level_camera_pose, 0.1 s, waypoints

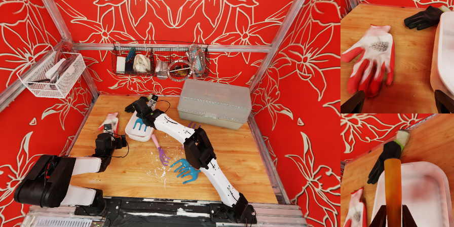R -152 664 582, -22 60 77, 86 49 -14, 20. L -323 740 457, -9 49 87, 99 -2 11, 93. Camera 794, 0 76 65, 100 1 0
R462666395478560577586549486020 L419685364491549587599498511093

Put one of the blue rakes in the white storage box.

R461672396481563575588545485000
